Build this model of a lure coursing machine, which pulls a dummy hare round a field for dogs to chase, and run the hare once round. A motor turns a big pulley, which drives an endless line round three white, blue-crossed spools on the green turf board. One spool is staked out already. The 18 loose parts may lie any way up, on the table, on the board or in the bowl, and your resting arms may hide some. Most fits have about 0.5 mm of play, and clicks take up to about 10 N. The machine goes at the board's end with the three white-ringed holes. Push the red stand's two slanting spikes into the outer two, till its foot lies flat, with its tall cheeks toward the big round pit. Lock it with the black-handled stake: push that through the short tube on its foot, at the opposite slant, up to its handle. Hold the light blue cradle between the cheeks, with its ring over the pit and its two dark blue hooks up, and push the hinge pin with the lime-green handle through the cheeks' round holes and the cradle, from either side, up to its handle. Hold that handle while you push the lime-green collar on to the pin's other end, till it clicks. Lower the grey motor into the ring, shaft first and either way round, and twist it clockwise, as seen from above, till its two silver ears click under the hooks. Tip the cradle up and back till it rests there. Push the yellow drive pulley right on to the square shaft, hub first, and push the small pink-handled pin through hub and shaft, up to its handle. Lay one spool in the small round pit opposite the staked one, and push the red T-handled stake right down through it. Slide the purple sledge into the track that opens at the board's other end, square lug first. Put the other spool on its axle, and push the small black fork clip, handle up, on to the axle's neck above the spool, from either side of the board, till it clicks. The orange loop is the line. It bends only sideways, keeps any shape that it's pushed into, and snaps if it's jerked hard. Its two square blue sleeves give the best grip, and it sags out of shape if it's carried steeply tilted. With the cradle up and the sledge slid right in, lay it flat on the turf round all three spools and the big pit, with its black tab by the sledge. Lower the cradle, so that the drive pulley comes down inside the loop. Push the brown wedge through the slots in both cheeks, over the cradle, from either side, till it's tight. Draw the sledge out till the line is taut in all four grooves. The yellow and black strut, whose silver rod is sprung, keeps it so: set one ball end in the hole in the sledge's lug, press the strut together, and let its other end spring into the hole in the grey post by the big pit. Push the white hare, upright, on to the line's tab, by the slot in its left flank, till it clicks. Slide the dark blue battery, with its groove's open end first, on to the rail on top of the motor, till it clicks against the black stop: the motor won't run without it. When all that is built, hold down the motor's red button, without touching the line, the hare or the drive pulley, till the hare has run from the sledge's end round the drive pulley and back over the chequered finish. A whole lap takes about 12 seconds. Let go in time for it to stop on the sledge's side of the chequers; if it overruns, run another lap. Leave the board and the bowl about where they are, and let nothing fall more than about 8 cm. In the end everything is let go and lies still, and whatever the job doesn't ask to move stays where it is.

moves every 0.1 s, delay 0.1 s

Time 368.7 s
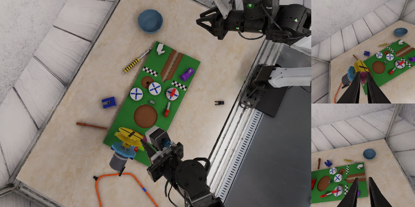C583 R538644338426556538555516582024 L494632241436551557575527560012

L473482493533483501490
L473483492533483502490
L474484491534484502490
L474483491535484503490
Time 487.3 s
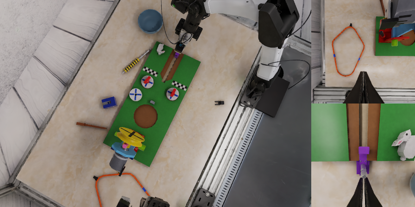C583 R533705345485597479411495544005 L493666189464591519544499590000

hold
R498499497
R496499493
R495499491
R494499490
R494497490
R494496491
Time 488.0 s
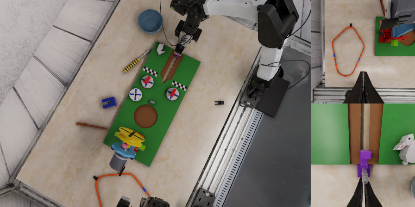C583 R532706343486597479410496544005 L493666189464591519544499590000

R494496491
R494495492
R495494494
R496493496
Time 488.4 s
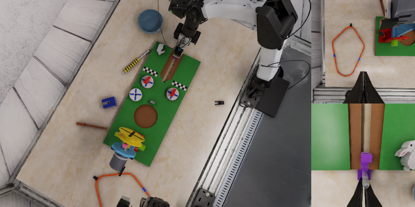C583 R531707341486597478410497544005 L493666189464591519544499590000

R497493498
R497492498
R497492499
R496492499
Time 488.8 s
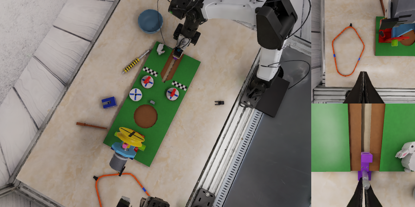C583 R531707340486597478410497544005 L493666189464591519544499590000

R497492499
R497492499
R498493501
R499496501
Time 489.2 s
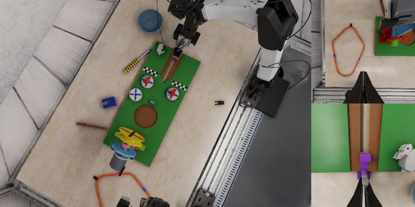C583 R531706340486597479410497544005 L493666189464591519544499590000

hold
hold
R496501493
R491501485500501500500
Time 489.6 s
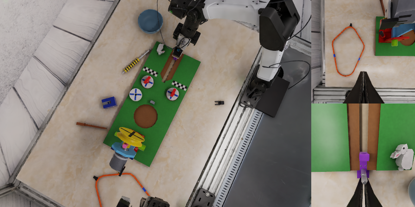C583 R530705340485597479411495545005 L493666189464591519544499590000

R488501478
R487501474
R488500475
R488500476
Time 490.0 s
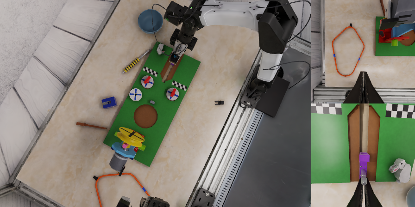C583 R527705332485597479410496544005 L493666189464591519544499590000

R488500477
R488500477
R488500477
R488500479
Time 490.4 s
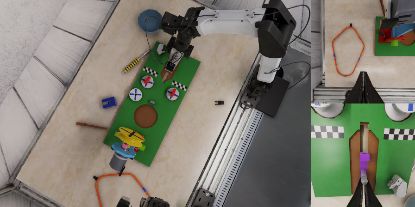C583 R523705324485597479410496544005 L493666189464591519544499590000

R492501486
R493501489
R493501491
R493501491
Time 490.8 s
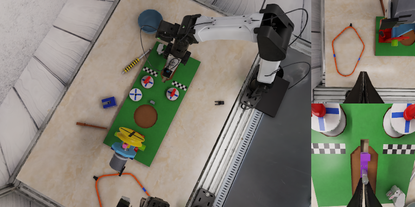C583 R520705318485596478410496544005 L493666189464591519544499590000

R494501492501500500500
R495501496
R495501498
R494501497
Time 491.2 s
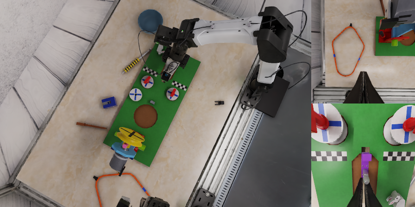C583 R519705314485596478411496545005 L493666189464591519544499590000

R494501498
R493501497
R492501497
R493501498
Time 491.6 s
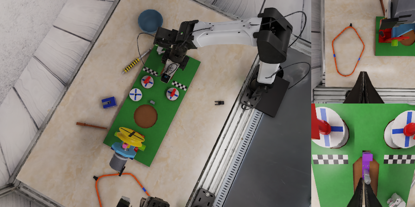C583 R519705313486596478411497545005 L493666189464591519544499590000

R493501500
R494501503
R494501503
R494501503
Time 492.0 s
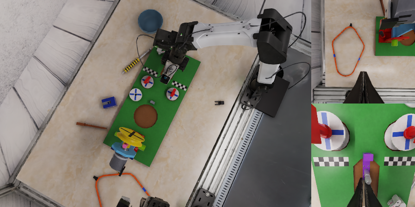C583 R518705312486596478411497545005 L493666189464591519544499590000

R494501503
R494501502
R495501502
R497502501
R499503500
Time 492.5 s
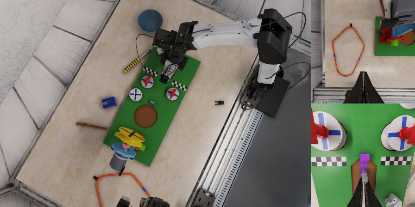C583 R517704312484597479411495545005 L493666189464591519544499590000

R501504500
R501504500
R502503500
R501502500
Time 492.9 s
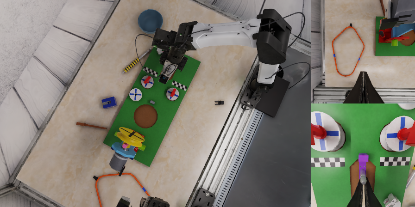C583 R516705312484597480411495545005 L493666189464591519544499590000

hold
hold
R505487501499501498500
R508473502498502497500
R495467498498504497500
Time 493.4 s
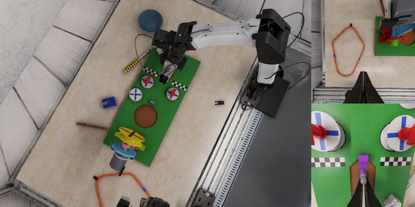C583 R516704312485597479411496545005 L493666189464591519544499590000

R483466493497506498500
R478472490497507499500
R477484482496507497532
R478492477494507495532
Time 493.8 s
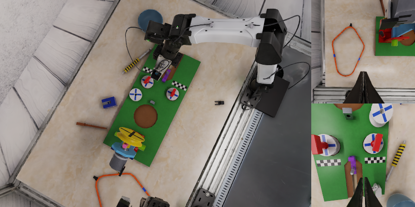C583 R508692312481596480413493549012 L493666189464591519544499590000

R477492478494507495517
R475491475494508496531
R476489473494509497531
R478490472494509497517
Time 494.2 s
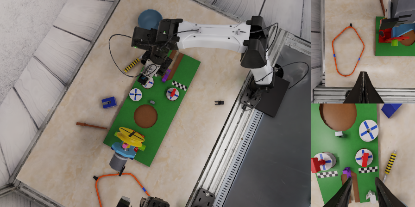C583 R498690306481596479416495554059 L493666189464591519544499590000

R477491469493508498513
R479493471494507499512
R481495474494506500506
R488497480495504499500
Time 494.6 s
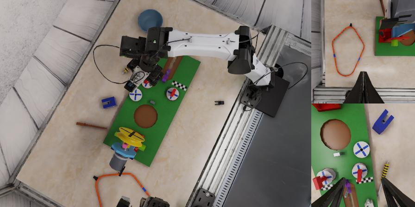C583 R488686297478595477420496559079 L493666189464591519544499590000

R491503484495503499500
R493508487496503499500
R495511488496502499500
R494510488497501499500
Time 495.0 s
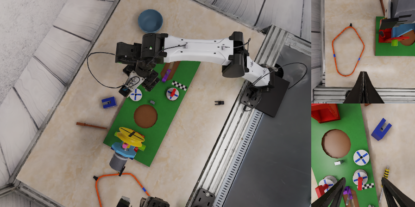C583 R485687293478594476422498562079 L493666189464591519544499590000

R495508491
R496508493
R497507495
R497508495
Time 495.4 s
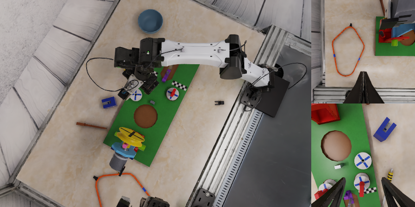C583 R484689290479595475422499563079 L493666189464591519544499590000

R499510494
R500510494
R499505495
R498500496
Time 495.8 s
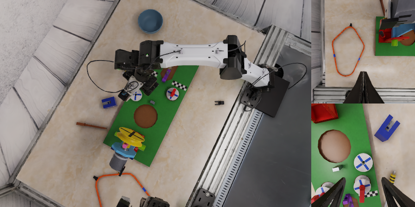C583 R484693290480595475422500563079 L493666189464591519544499590000

R498498497
R499498497
R500498497
R500498497
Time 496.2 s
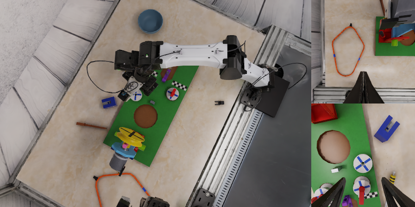C583 R484693290479595475422500563079 L493666189464591519544499590000

R501497497
R500495498
R500495499
R500493500
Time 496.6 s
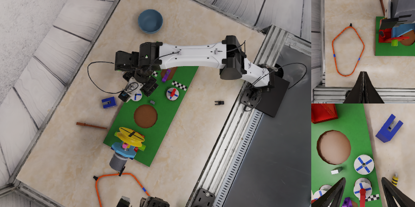C583 R484695289480594473422501563079 L493666189464591519544499590000

R499492500
R499492500
R499493500
R500495500
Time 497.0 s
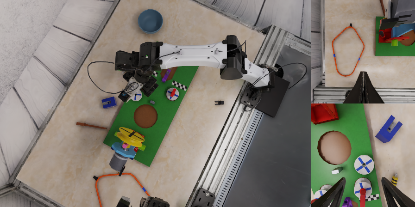C583 R484694289479594473422501562079 L493666189464591519544499590000

R500497500
hold
hold
hold
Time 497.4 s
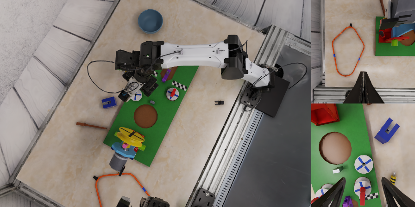C583 R484693289479594473422500562079 L493666189464591519544499590000

hold
R495508497
R490514494
R489517493500500501500
R489524493
R493533495
R495537497500501496500
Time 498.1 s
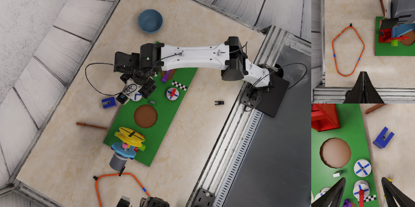C583 R481690286475593473422497562079 L493666189464591519544499590000

R497539498500501494500
R498539498500501494500
R499538499500501494500
R499534498500500495500
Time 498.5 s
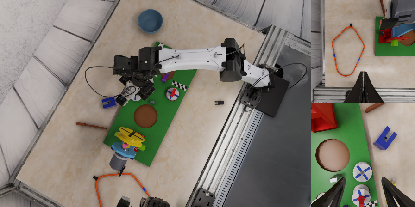C583 R480694285475593473422497562079 L493666189464591519544499590000

R499535498500500495500
R501535499501500494500
R502534500501500494500
R502532500501500494500
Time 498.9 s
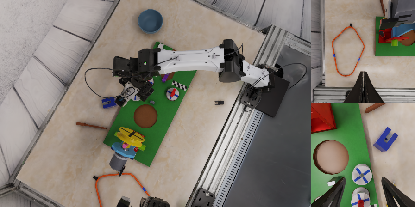C583 R479695284474593473422497562079 L493666189464591519544499590000

R502530501501500495500
R502529502500500495500
R502529502501500495500
R503526502501500495500
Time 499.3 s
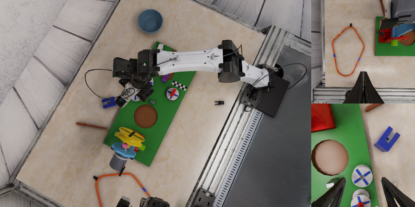C583 R479698284475593473422497562079 L493666189464591519544499590000

R503518502500500496500
R501506502
R499498502
R499496502
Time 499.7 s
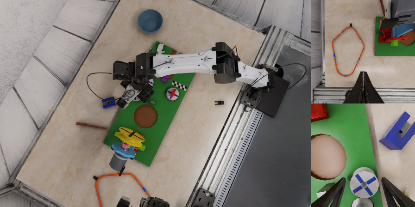C583 R480704284480594473422501562079 L493666189464591519544499590000

R499496501
R499496501
R499496500
R499496500
R499496500
R499496500
R499496500
R499496500
R499496500
R500497500
hold
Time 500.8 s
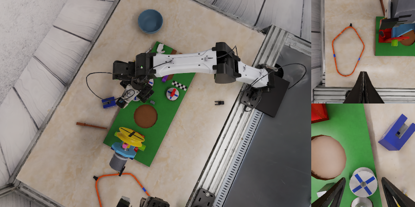C583 R480703284479594473422501562079 L493666189464591519544499590000

R500499500500500500460
R500499500500500500460
R500499500500500500460
R500499500500500501460
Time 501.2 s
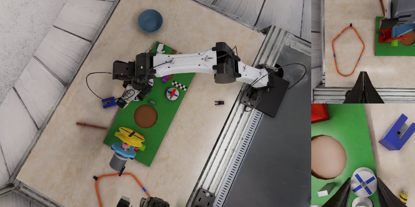C583 R480703284479594473422501562053 L493666189464591519544499590000

R500499500500500501460
R500499500500500501460
hold
hold
hold
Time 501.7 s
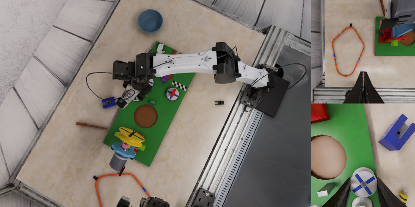C583 R480703284479594473422501562053 L493666189464591519544499590000

hold
hold
hold
R503485500501500498490
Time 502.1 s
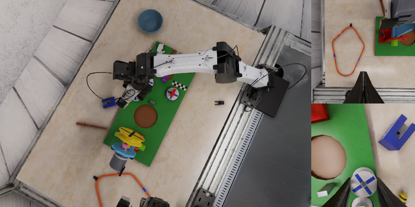C583 R480703284479594473422500562053 L493666189464591519544499590000

R505471500
R508457503501499500490
R512456507501498501490
R517462509501497500490
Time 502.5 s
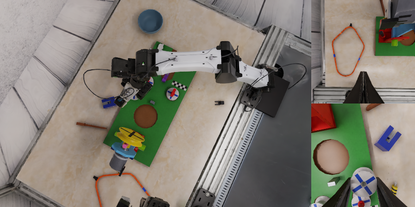C583 R480695284477593473421499562053 L493666189464591519544499590000

R525463513501496500490
R531465518501496501490
R538470520501496500490
R539476520500495501490
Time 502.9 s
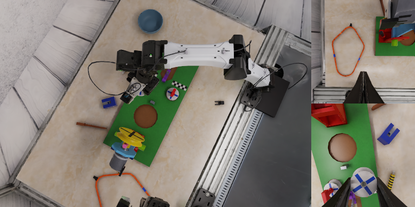C583 R488686288480594473420500560053 L493666189464591519544499590000

R538482519500493501490
R536487518500493501490
R534491519499492502490
R534493520499491503490
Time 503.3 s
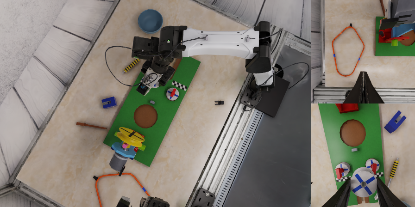C583 R501682294482595474418501557053 L493666189464591519544499590000

R532495520499490503490
R524504524499490503490
R516511524498491503490
R511518524498492502490
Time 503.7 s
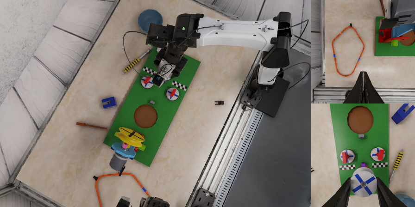C583 R512681303483595473414499551053 L493666189464591519544499590000

R505513515498493502490
R500512506498494502490
R497514500498495501490
R498518498497497500490
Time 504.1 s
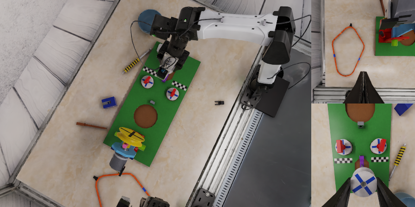C583 R514686310482594472412497547053 L493666189464591519544499590000

R499519499497498499490
R498516498497498498490
R499515498497499498490
R500516498497499497490
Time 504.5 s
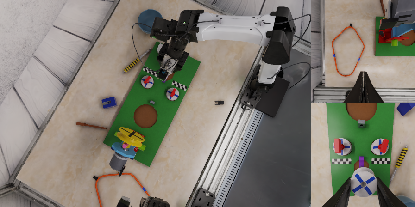C583 R514688309481594472411496545053 L493666189464591519544499590000

R502519497497499496490
R503520497497500496490
R503522497497500495490
R502519497497500495490
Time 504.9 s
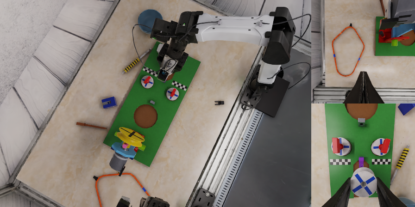C583 R514690309481594472411496545053 L493666189464591519544499590000

R501514498497500496490
R501513498497500496490
R502512497497500496490
R502512497497500496490
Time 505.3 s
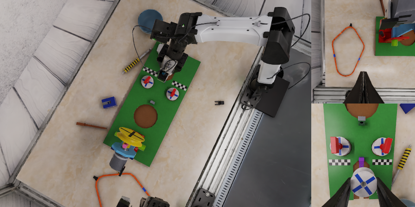C583 R514692309481594472411496545053 L493666189464591519544499590000

R503512497497500496490
R503511498497500496490
R502507498498500497490
R502502499
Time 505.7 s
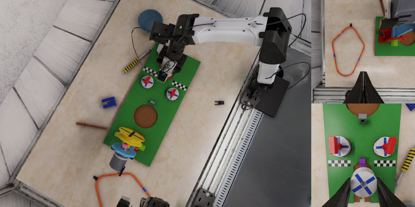C583 R514694309483594470411498545053 L493666189464591519544499590000

hold
R501498500
R500498500
R500498500
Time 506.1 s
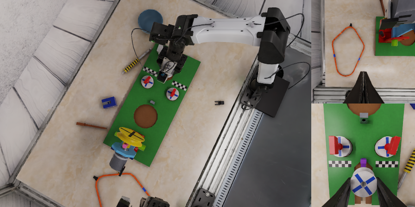C583 R515695309485594469411501545053 L493666189464591519544499590000

R499498501
R499498501
R498498501
R498498501
R498498501
R498498501
R498498501
R499499500
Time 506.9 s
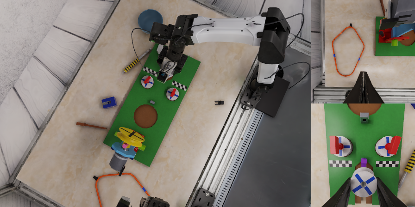C583 R515695309485594469411501545053 L493666189464591519544499590000

R499499500
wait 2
R500502501
R501504501
R500503501
R500503501
R500504501
R500503500
R500503501
R501503500
R501503500
R501503500
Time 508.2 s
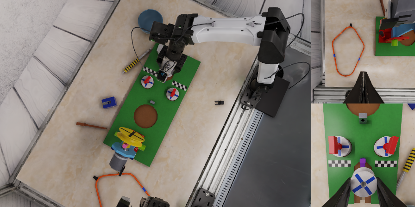C583 R514695309484594469411500545053 L493666189464591519544499590000

R502504500
R503503500
R503503499
R501501500
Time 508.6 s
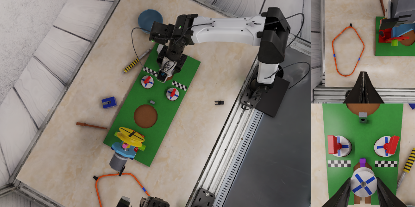C583 R515695309485594469411500545053 L493666189464591519544499590000

hold
R499502500
R499505500
R499507500
R500509500
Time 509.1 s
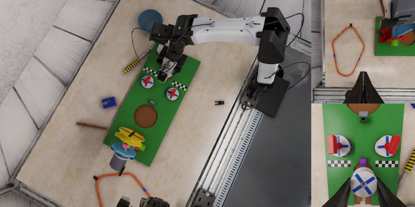C583 R515696309485594469411500545053 L493666189464591519544499590000

R501508500
R500506500
R499503501
hold
